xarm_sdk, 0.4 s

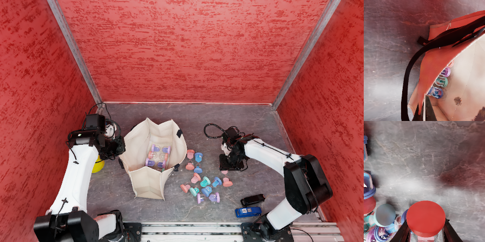R 262 -167 62, 2 15 -99, 7 -99 -15, 39. L 278 294 206, 41 -24 -88, 20 -92 34, 2. Camera -120 58 888, 63 -2 -77, 0 -100 2
right.set_servo_cartesian([261.6, -167.0, 62.2, -171.4, -1.8, 3.9])
right.set_gripper_position(357)
left.set_servo_cartesian([278.1, 294.3, 206.0, 158.7, -19.0, 19.4])
left.set_gripper_position(20)

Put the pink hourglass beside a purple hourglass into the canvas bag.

right.set_servo_cartesian([258.6, -143.6, 130.7, -169.4, -4.3, 7.5])
right.set_gripper_position(320)
left.set_servo_cartesian([278.1, 294.5, 206.0, 158.8, -19.0, 19.3])
left.set_gripper_position(0)
